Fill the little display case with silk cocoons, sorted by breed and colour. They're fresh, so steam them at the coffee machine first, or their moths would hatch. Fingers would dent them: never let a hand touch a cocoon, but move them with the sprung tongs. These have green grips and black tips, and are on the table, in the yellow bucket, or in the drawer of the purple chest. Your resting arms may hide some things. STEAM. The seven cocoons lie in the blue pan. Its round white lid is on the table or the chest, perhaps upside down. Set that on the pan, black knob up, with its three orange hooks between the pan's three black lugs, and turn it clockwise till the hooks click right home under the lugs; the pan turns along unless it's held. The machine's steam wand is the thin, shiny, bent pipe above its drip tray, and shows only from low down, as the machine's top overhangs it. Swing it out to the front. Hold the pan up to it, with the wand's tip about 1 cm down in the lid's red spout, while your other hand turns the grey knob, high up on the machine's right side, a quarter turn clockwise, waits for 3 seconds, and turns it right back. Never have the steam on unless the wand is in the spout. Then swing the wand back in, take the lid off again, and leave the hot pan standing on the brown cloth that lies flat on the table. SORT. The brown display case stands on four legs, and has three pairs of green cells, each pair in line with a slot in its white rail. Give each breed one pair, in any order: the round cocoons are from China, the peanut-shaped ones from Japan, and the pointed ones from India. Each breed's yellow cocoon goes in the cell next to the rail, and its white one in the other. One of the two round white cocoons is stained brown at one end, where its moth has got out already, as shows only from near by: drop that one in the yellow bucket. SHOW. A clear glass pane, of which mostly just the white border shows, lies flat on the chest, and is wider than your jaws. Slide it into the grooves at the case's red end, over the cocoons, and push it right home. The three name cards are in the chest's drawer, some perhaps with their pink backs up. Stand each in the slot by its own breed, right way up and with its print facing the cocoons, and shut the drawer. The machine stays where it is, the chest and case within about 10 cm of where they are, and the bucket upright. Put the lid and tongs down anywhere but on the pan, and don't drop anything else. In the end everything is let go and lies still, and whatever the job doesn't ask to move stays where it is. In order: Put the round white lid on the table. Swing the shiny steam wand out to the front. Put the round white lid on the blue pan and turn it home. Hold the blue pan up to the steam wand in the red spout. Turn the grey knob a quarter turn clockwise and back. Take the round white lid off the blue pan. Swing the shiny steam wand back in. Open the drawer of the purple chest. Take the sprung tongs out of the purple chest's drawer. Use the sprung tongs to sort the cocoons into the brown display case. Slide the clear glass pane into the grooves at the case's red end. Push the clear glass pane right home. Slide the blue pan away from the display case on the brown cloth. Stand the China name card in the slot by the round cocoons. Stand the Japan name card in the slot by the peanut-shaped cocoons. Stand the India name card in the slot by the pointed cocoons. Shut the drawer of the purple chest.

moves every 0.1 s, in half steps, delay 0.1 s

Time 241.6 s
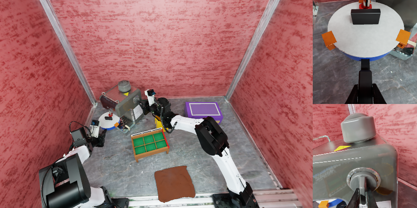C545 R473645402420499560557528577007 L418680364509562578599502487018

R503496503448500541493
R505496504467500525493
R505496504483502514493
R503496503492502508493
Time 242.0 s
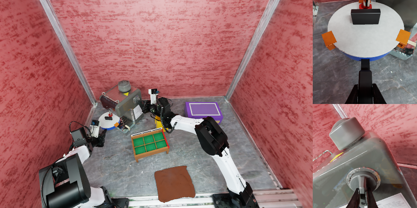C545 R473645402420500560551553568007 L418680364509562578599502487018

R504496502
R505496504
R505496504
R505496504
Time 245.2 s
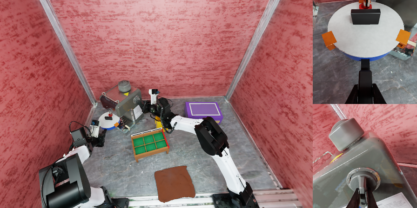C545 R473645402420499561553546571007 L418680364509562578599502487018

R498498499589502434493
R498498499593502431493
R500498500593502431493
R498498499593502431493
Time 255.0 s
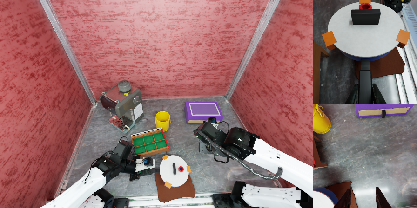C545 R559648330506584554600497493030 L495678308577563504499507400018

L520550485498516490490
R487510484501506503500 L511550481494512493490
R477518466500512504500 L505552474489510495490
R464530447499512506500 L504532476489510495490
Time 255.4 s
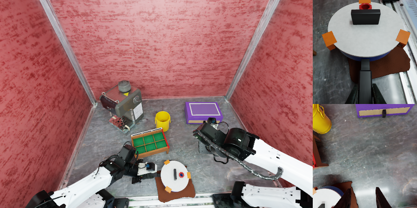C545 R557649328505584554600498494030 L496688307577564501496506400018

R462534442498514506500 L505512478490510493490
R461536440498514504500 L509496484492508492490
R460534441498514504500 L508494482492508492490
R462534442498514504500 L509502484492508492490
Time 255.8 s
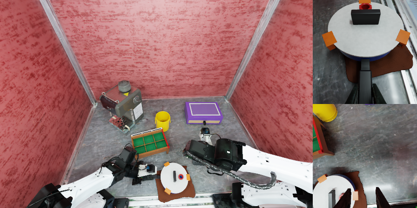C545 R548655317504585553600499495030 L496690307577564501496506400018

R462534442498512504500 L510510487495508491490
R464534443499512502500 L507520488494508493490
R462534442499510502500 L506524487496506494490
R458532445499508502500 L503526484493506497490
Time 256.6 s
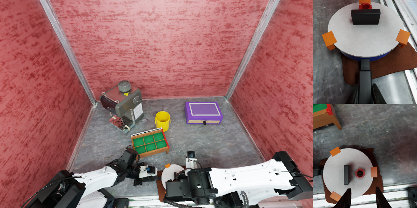C545 R533668299506585551600496495030 L497695306579561498493506400018

R435526479499504508500 L482514490490502502490
R441524481 L485514489490502502490
R446524483499502502500 L489512484489502504490
R464512487 L490512483489504504490
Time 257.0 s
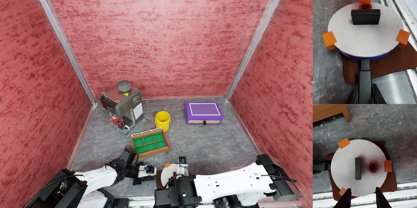C545 R524674296506585552600496494030 L496695307580560498493507400018

R480502491 L490512483489502504490
R491494496 L490512483489502504490
R493492497 L490512483487502505490
R493492497 L492512483488502503490
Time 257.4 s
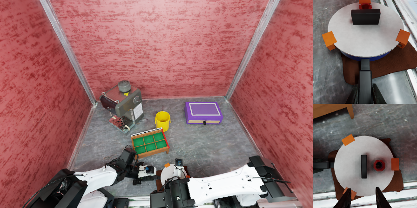C545 R522675296506585552600496494030 L496695307580560498493506400018

R493492497 L493510486489502504490
R497496497 L495508491494502504490
L496506494
R503502497 L497506497
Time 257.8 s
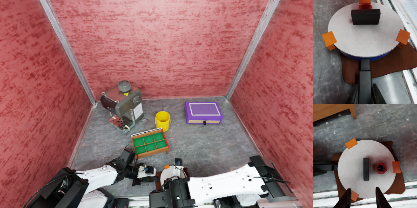C545 R521674296505585552600499493030 L496696305580560495491503400018

R503502497 L496504498
R504502500 L496504498
R504502500 L498504499
L498504499
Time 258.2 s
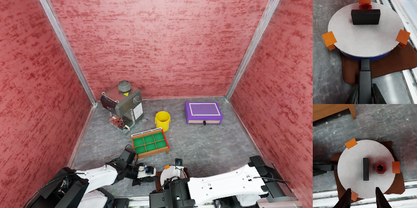C545 R521674296505585552600498493030 L496696305579561494491502400018

L498504499
L498504499
L498504499
L498504499
L498504499
L498504499
L494504504
L492504508499496502490
L491502511
L489502515501494503490
L489502521501492503490
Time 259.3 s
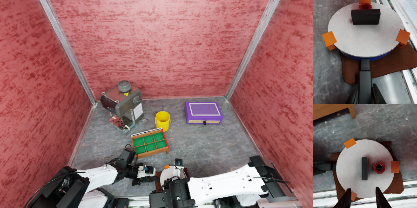C545 R521674295505586551600498493030 L495696306580560494491502400018

L489502526501490503490
L491502522501492503490
L493502521503492503490
L495502517502492505490
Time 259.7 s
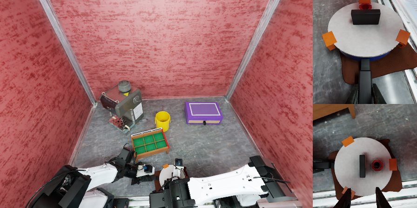C545 R521674295505586551600498493030 L494696307580560494492501400018

L496502515502492505490
L496502515502492505490
L496502515503494503490
L496502515503494503490
L496500514503494503490
L497500512503496503490
L497502507
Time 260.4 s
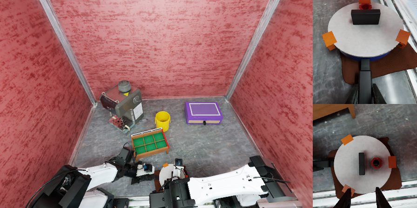C545 R521674295505586551600498493030 L494696308580560495493501400018

L498502506
L498502504
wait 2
L496492498499498502490
L496484494497500503490
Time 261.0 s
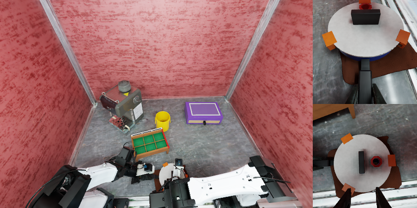C545 R521674295505586551600498493030 L494696308579561496494502400018

L498482488499502502490
L504484480499508497490
L506490476500510496490
L508492477498510495490
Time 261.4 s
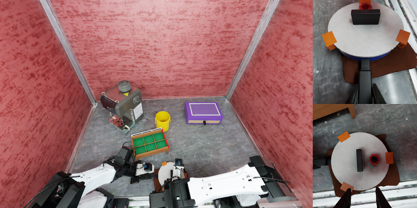C545 R521674295505586551600498493030 L493694309577563499496503400018

L509492480498510495490
L509492480498510495490
L509494480498510495490
L509494480498510495490
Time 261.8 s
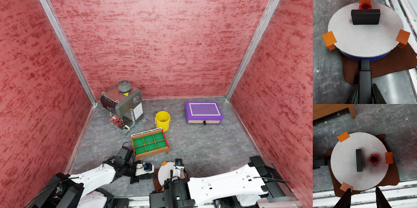C545 R521674295505586551600498493030 L492694309577564499496503400018

L508494482496510494490
L507494483496508494490
L506494485496508494490
L506494487498506495490
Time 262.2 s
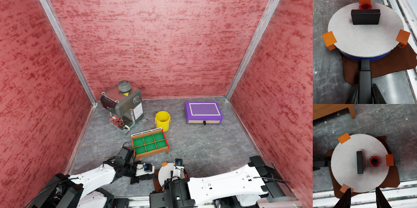C545 R522674295506586551600498493030 L493694307577564497495503400018

L506494492498504495490
L504494495498504495490
L504494500501502494490
L504494500
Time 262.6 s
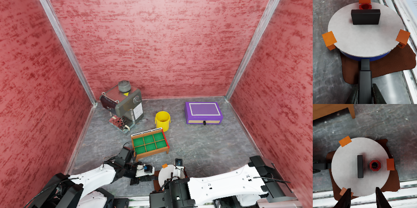C545 R522674295506586551600498493030 L493694306577563495492501400018

L504494502
L504494502
L505494504
L506494502
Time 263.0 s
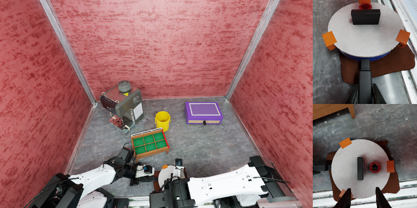C545 R522674295506586551600498493030 L493694305577563494492501400018

L505494504
L505494504
L505494504
L505496504
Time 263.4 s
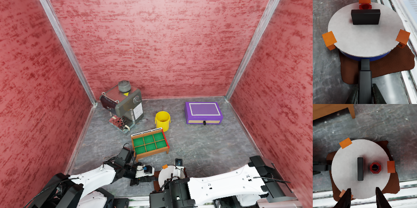C545 R522674295506586551600498493030 L493694305578562494492502400018

L503496503
hold
hold
hold
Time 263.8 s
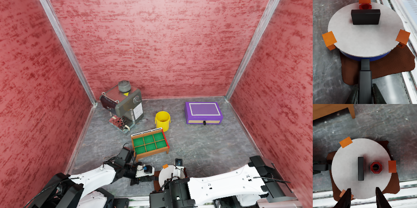C545 R522674295506586551600498493030 L493694306579562495492502400018

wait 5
L501504503
L503506508504500500490
L502514505503500499490
L500518500500500500490
R487514514500496504500 L497516497
R477530529499494506500 L498510495
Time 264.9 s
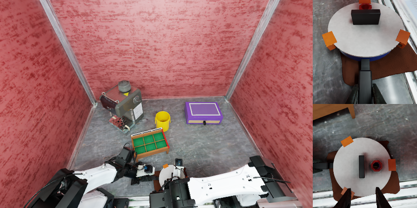C545 R522675295505586551600497494030 L494695306579561494492502400018

R478540536499496506500 L496508498
R479540539499498506500 L497508503
R479524524501498507500 L497508503
R481520518501496507500 L497508507
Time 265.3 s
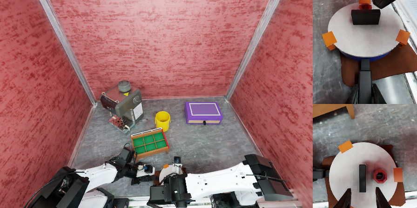C545 R521681301506586551600497494030 L494696306579561494491501400018

R482518516501498507500 L497506512
R488522519 L497506512
R489520519 L496506509
R488518517 L494506508502498505490
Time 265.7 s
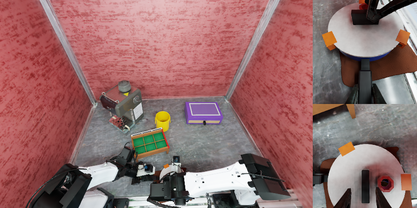C545 R521685303505586551600498494030 L495696307580560493491500400018

R488510512 L494506508502498505490
R491508511 L494506508502498505490
R493508510501500503500 L492506508502498505490
R499512513 L493506506502496505490
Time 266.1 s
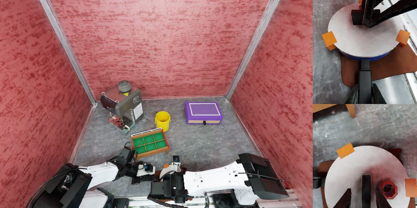C545 R521687304505586551600498494030 L495696307580560493490501400018

R499510513500500500500 L494506504
R498508510 L495506502
R492502508 L497506503
R494500504 L497506503
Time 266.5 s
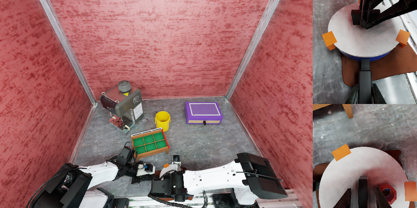C545 R522688305506586551600497494030 L495696307580560493491501400018

R492500503 L495506502
R492500503 L497504503
R494500504 L496506500
R494500504 L496506500
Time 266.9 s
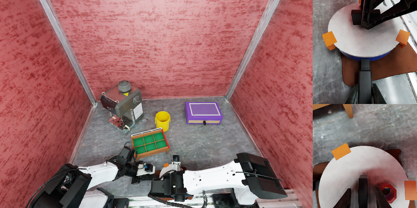C545 R521688305505586551600497495030 L494696308579561494491502400018

R495498502 L496506498
L496506498
L496506498
L496506498
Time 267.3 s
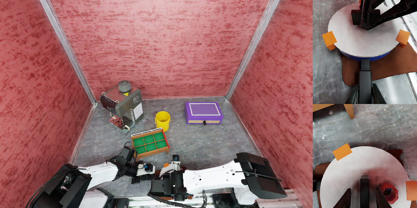C545 R521688306505586551600498494030 L494696308579561494491502400018

L496506498
L496504498
R500500500500500500469 L496504498
R503500499502500501469 L498504499
R500498500501500503488 L498504499
R500500500502500501488 L499504497
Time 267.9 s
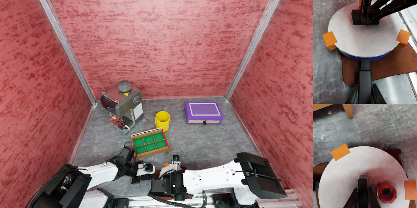C545 R521688306506586551600497494012 L494696308579561495492502400018

R500500500502500501488 L499504497
L499504497
R489498500502474501490 L499502497
R477498499502446501490 L499502497
R477498499502428501490 L499502497
R476496494502418501490 L499502497
R477496492500418500490 L499502497
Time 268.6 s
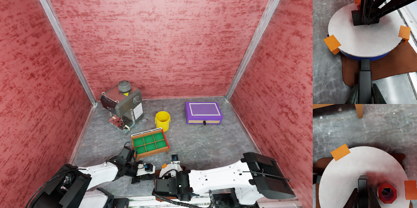C545 R521688306493585552598497518012 L494696308579561495492502400018

R481498489498420499490 L499502497
R490500493498434499490
R499500493498448499490
R501500492498464499490
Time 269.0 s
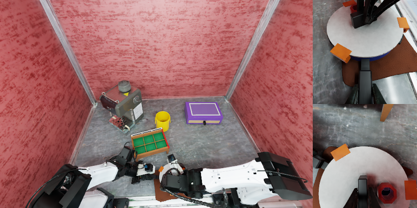C545 R521688306478585547588497547012 L494696308579561495492502400018

R501500492498478499490
R506490492495486496490
R515480491495492491490
R517464492495494491490
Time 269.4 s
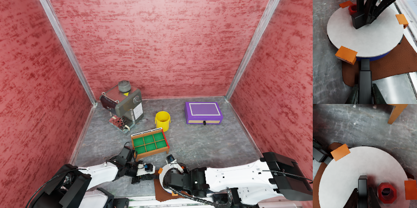C545 R521688306475586545584496553012 L494696308579561495492502400018

R514450493496496494490
R504426495497496501490
R495412496498498506490
R486426498498498510490
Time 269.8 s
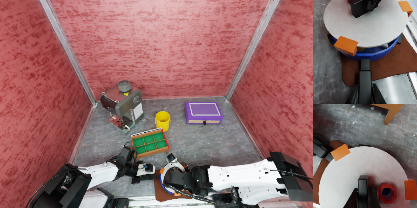C545 R523681305478587544583493555012 L495696308579561494491502400018

R486450498498498510490
R497476497
R497484497
R494482498498500506490
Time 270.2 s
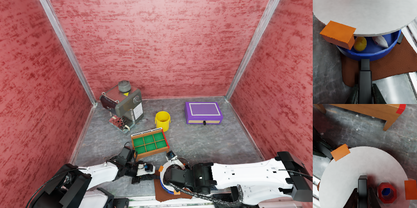C545 R522677305477586544583494555012 L495696308579561494491502400018

R492480499499500508490
R491480501499500508490
R489482500499500508490
R491488501
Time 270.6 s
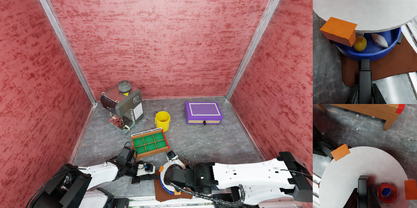C545 R522675305475586544583497555012 L495696308579561494491502400018

R494496499
hold
hold
R510494507499506497490 L498500499500500500517
R523490512496512494490 L498500499500500500517
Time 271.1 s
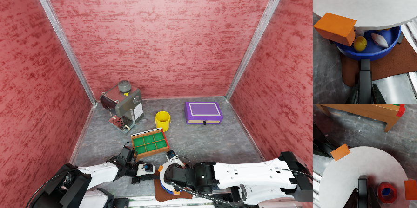C545 R521674305474586543583498555012 L494696308579561495492502400019

R557496540492534494490 L501500498500500500515
R586506563489554495490 L507492499501504494500
R616514585488572497490 L502478490496506494500
R633522590490580498490 L495468481491506496500
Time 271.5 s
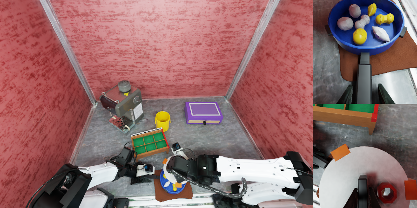C545 R530672316483587545594500534012 L493698307576565495493500400034

R649532584491584496490 L494450482493506495500
R652532576493584495490 L498436490497506492500
R657532561496582494490 L500432496499506491500
R661530552498582495490 L498432495497506492500
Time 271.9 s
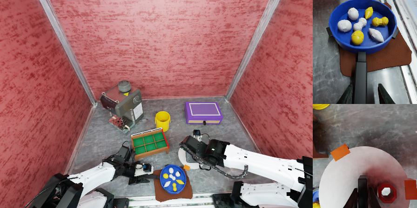C545 R553674332504589546599502488012 L490692307576565494494499400034

R669532533499584493490 L500430500502506490500
R674530520499584491490 L505428509506504487500
R675530499498586488490 L507444505506504487500
R675530482498586488490 L508462501503506488500
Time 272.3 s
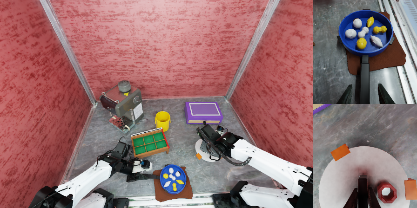C545 R580676339524589540583502444012 L489684308576565496494501400034

R672532459497588488490 L510474498502506490500
R670532443497590488490 L511474500502506490500
R658532420497590488490 L512474503502504490500
R647530406494588489490 L514474504502504490500
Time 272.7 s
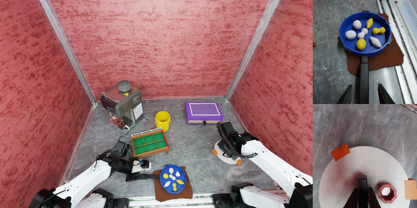C545 R607679334542588523546502411012 L489684308576564495493500400034

R620530403493578491490 L511478505504504491500
R597528407492568492490 L508484501503502493500
R561546435497544492490 L504492500
R540562463501528492490 L502496501
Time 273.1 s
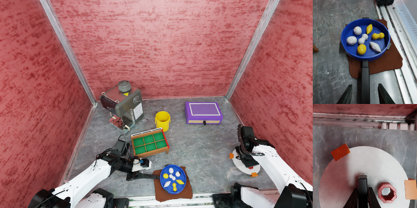C545 R625683322549587505508501400012 L490681308579561494492502400034

R519566480499514493490
R511560490498508495490
R507548488495506496490
R504542480493504495490
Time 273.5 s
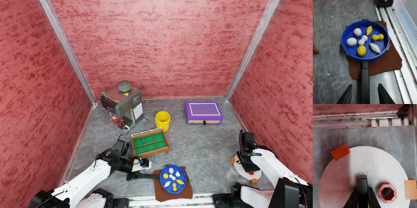C545 R626691320549587503504501400012 L491681308579561494492502400034

R504530480493504495490
R504522480493504495490
R505516483493504495490
R504516480491504496490
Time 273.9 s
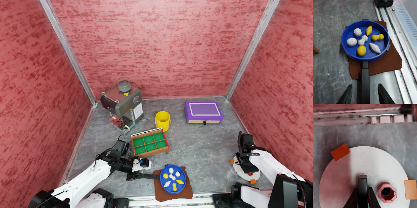C545 R626693320549587503504501400012 L491681308579561494492502400034

R503516477491504496490
R502512479493504497490
R503506488494502498490
R502502494
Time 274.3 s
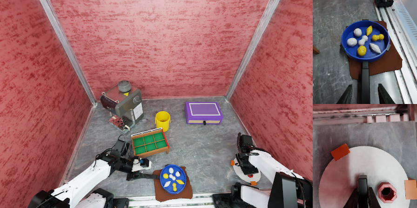C545 R626695318551586500503498400012 L491681308579561495492502400034

hold
hold
hold
R498500499500500500514 L512468512498498484466
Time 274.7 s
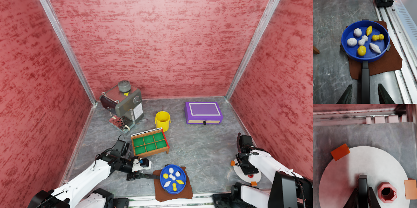C545 R627695318551586499503498400012 L491681308579561495492502400034

R499500497500500500509 L524434525496496468466
R499500497500500500507 L527392564498484449486
L527360599501476437500
R493480486492500503500 L496372631498460443500
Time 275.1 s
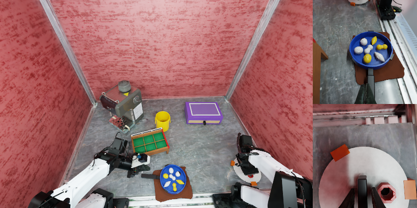C545 R627695318551586499502497400020 L493671316588547502502502400000

R490456472487500505500 L470394646492450453500
R495426491495500502500 L437432647482442462500
R501406513507500499500 L420452642477438466500
R497424538506486501500 L399472633474434469500
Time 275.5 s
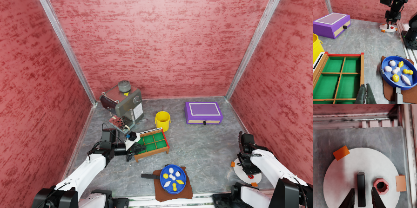C545 R626686317551586499502497400020 L483662338591530530534490406000

R491450551503472503500 L390486625472432473500
R479478595505446504500 L383500611469432471500
R466490644512424503500 L380512601465432470500
R450494681519408502500 L381520590462430466500
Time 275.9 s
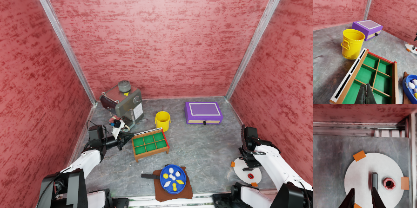C545 R625682326551586508519497402020 L465662355579525556562468428000

R441488699526402500500 L381524584459430463500
R427482700529400497500 L385524579459432458500
R417476697531398494500 L386522577461434455500
R405472692533398488500 L388518578465434450500
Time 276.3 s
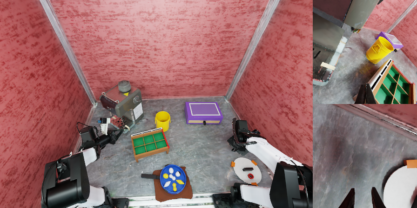C545 R617685350541585533560502420020 L448669365562527574571440463000

R395468688536396487500 L386510582471434451500
R383468676538398483500 L385502586477436447500
R374466668540398482500 L383498585481436444500
R376472643538408483500 L386492584487438438500
